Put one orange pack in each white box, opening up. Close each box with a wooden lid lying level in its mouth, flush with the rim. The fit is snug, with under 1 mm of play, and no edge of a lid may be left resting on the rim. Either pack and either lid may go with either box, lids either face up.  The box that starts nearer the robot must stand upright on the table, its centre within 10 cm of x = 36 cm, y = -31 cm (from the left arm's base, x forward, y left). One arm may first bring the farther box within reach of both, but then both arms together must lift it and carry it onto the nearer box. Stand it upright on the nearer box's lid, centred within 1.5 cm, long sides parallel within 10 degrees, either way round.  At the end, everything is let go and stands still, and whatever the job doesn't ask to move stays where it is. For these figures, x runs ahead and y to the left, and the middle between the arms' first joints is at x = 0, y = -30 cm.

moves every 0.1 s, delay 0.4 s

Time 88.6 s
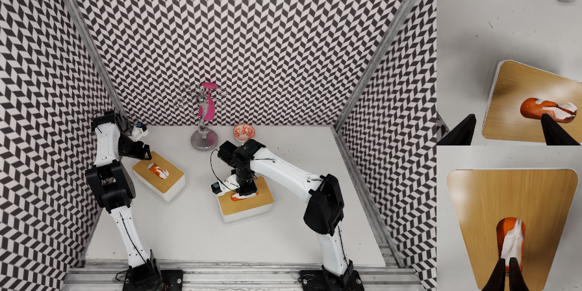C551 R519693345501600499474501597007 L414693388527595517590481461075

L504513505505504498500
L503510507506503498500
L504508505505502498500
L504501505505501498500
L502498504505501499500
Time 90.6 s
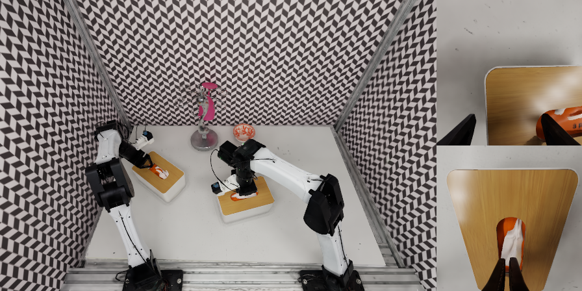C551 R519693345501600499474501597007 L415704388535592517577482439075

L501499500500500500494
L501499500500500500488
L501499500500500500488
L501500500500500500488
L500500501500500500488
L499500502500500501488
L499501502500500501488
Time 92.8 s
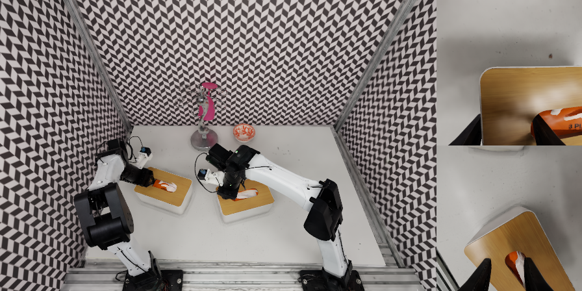C551 R502689343483598510532496595040 L423701363522594527594487470055

R465504509506540516508 L515504468502478496500
R466509510506540515511 L515505468502478496500
R466513511506540515507 L515507468502478496500
R466519511505540514512 L515508467502478497500
R465520512505541514508 L514509466501477498500
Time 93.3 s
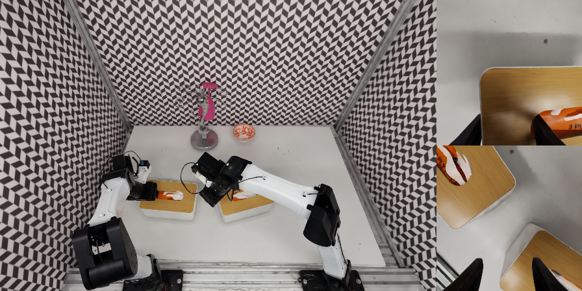C551 R489688340473594522568502573059 L429701347514594532599487494055

R474513513505531511500 L509508478500483498500
R483505514506521509500 L503508488498488498500
R493501515505513506500 L499508497498493499500
R495500514505508504500 L499507501499496499500
R496501513505505503500 L499506503
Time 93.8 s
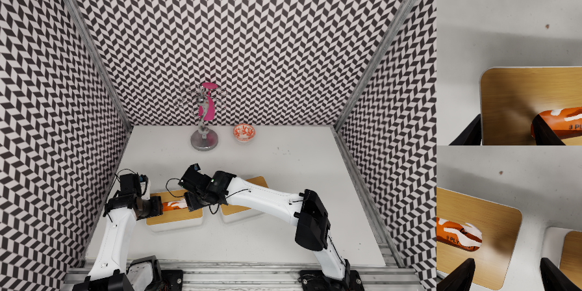C551 R477692339473589537591512539075 L435702332508592538598485517055

R496501512505504502500 L500506503
R496502509504503501500 L500505503
R498505506 L499504503
R499505503 L499503502
R500504501 L499502502
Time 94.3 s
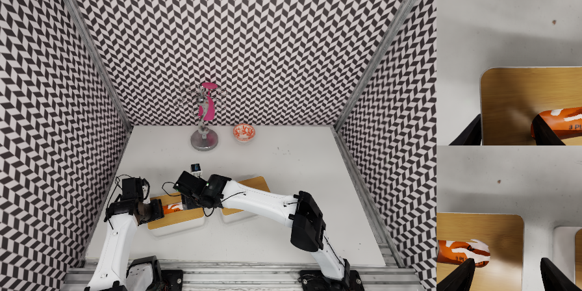C551 R475692340473586542595516528075 L436703330506593536596484524055

L499502501
L499502500
L499502499
L499502499
R500505495499501500500 L499502499
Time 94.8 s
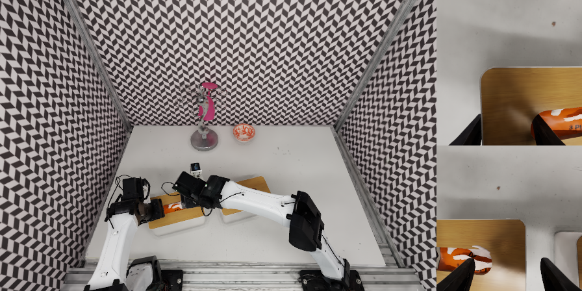C551 R474693342474585546595516526075 L436703331507593537595483525055

R500509491499503500500 L499502499
R500510491499503500500 L499502499
R501514492 L499502499
R500514494 L499502499
R501514496 L499502498
R500510497 L499502498
R500510497 L499502498
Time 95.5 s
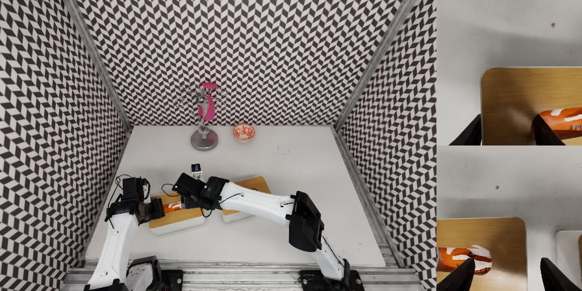C551 R474694341474585546596516523075 L436703331507592538595483525055

R500510497 L499502498
R501513496 L499502498
R501513496 L499502498
R501510497 L499502498
R500507497 L499502498
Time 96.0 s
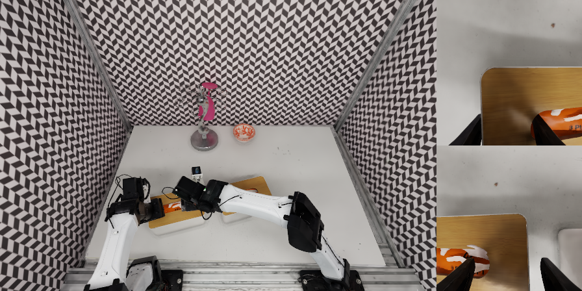C551 R474697341474585546596517523075 L436703331507592538595483525055

R501506497 L499502498
R501506496 L499502498
R502506496 L499502498
R502506496 L499502498
R502505496 L499502498
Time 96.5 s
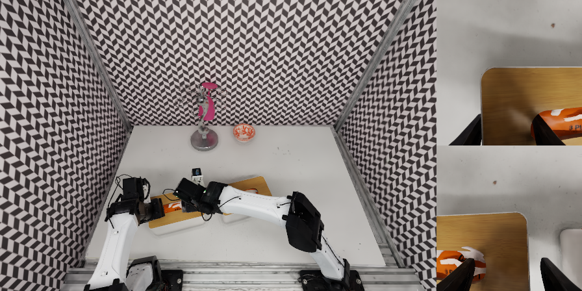C551 R474699341474585546596517523075 L436703331507592538595483525055

R500502497 L499502498
L499502498
L499502498
L499502498
L499502498
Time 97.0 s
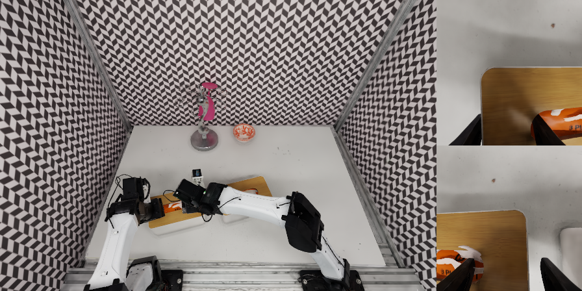C551 R474700340475585546596516523075 L436703331506592538595483525055

R501500500500500499494 L499502498
R500500500500500499494 L499502498
R500500500500500499488 L499502498
R500500500500500500488 L499502498
R500498500500500500488 L499502498
R500497500500500500488 L499502498
R501498500500500500488 L499502498
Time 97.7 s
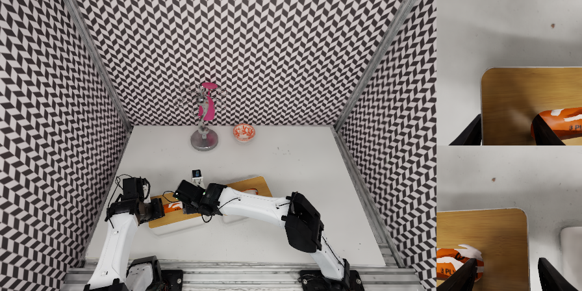C551 R474701340475585546596516523068 L436703331506592538595483525055

R502498501500500500488 L499502498
R502498501500500500494 L499502497
R502498501500500500494 L499502497
R502493501500500500494 L499497497
R501488500500500500504 L499492497
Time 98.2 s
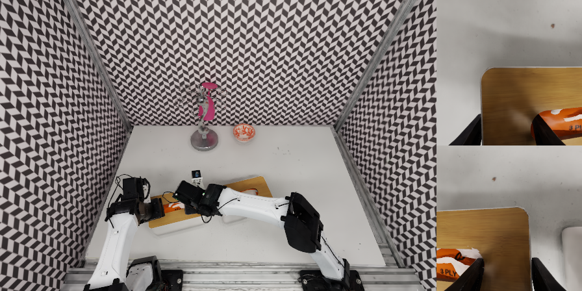C551 R474701340475585546596516523054 L436703331506592538595483525055

R503473501 L501477498
R504458501 L503461498
R505447502 L502448499
R505442502 L503443498
R507443499 L505445495
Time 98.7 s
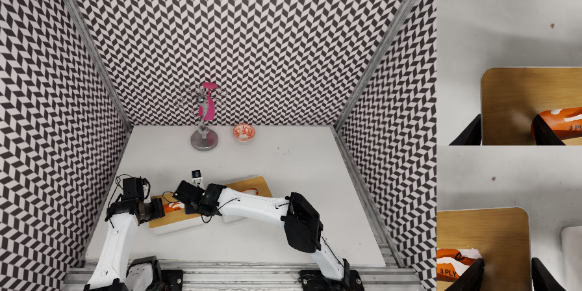C551 R474700340476585546596515522054 L436703331507592538595483524055

R508444498 L506447492498498500500
R510449498 L509452492497498500500
R513455498 L512457492496497501500
R524470500 L523471494496497501500
R532482502499497501500 L532483495496496501500
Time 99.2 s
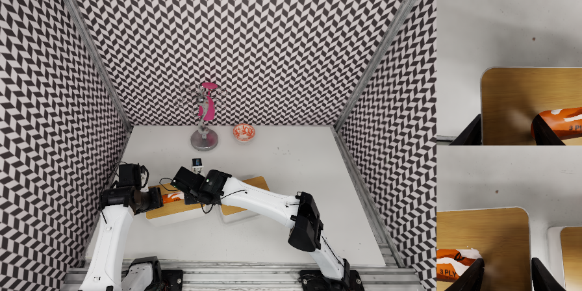C551 R476683342477585547597515521054 L438685334507592539596483522055

R527489500500496501500 L527491493497496500500
R527489503502495503500 L527491496498495500500
R527488507504494504500 L527489499500495502500
R526488507504495504500 L526489500500495502500
R529486508505494504500 L529488503501495501500
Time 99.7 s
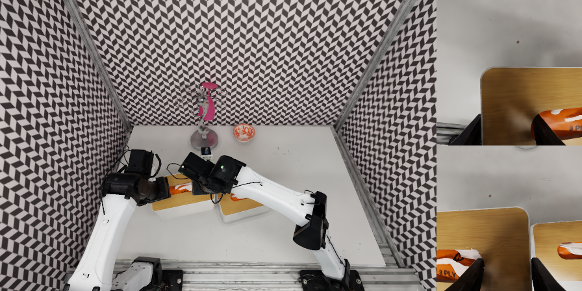C551 R487672342480587545597513518054 L448674335507592537596484521055

R529486511505494505500 L529489504502495502500
R526487510505495505500 L525490503502495502500
R528486510505494505500 L528489505502495502500
R529487511505495505500 L528489505502495503500
R525487509505495506500 L525490505502496503500
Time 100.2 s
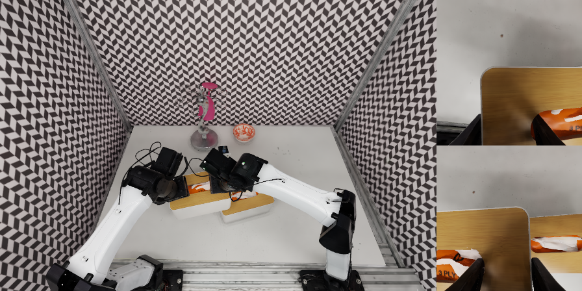C551 R501672344480588543597513518054 L462674336507593535596484523055

R527487509505495505500 L526490505502496503500
R528488510505495506500 L527491505502496503500
R524487509505495506500 L523490505502496503500
R527487509505495506500 L526491506502496503500
R525487509506495506500 L524491506502496503500
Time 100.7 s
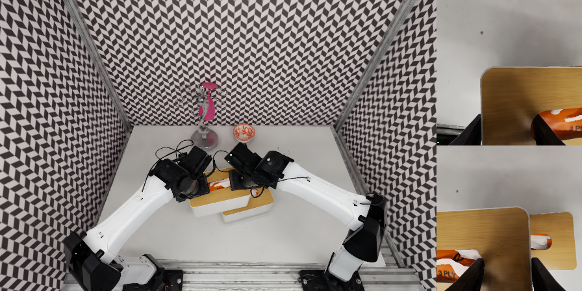C551 R516672346481589542597512519054 L478675338507593535596484523055

R524487508506495507500 L523491505502496504500
R520488507505495507500 L519492504502497504500
R513488507505495507500 L512492504502496504500
R508488506505495507500 L507492503501496504500
R505488505506495507500 L504492503501497504500
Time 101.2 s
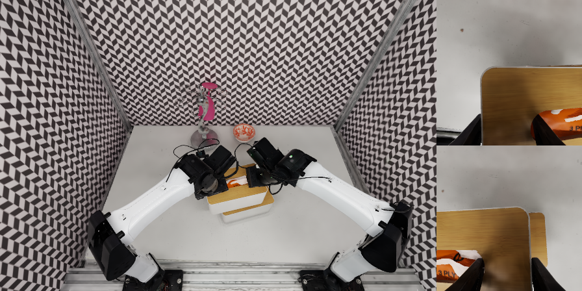C551 R531673349481589542597512520054 L493675341507593536596484524055

R502487504506496507500 L501492502502497504500
R499489504506496507500 L497494501502497504500
R497491504506496507500 L495496501502497504500
R496493504506496507500 L495498502502497504500
R497494503505496507500 L496500502501498504500
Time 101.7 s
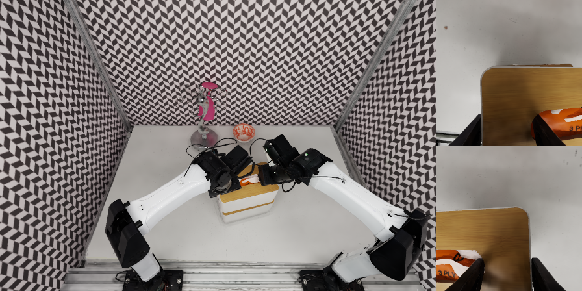C551 R540673351481589541597512520054 L502676342507593536596484524055

R497494504506496506500 L496500502501498503500
R496492503506496506500 L494498502502498503500
R495489503506496506500 L493496501502498503500
R494488502506496506500 L492495501502498503500
R494488502505496506500 L492494501501498503500
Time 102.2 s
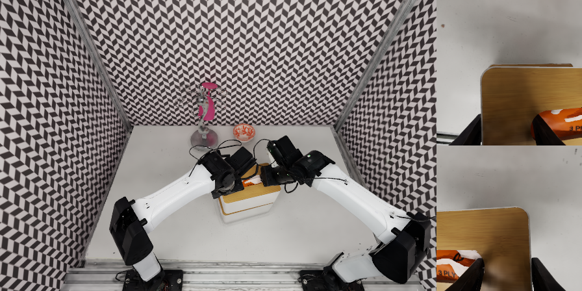C551 R542675351479589541597513521054 L504677342506593536596485525055

R494488502505497506500 L492494501501498503500
R494488502505497506500 L492495501501498503500
R494488502505497505500 L492495501501498503500
R494488502504497505500 L493495500
R494490502503498504500 L493497499
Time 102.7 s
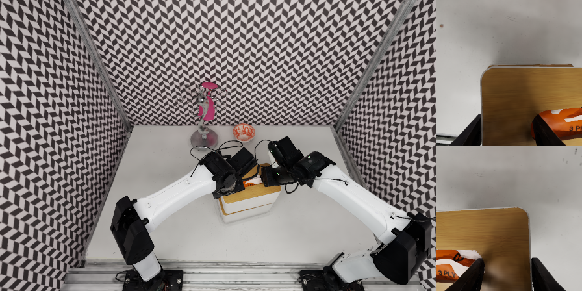C551 R543676352479588542597513521054 L504678343505593537596485525055

R494493501502498504500 L493499499
R495495500501499503500 L494501498
R496496500 L494502498
R497496500 L495502499
R497496500 L495502499
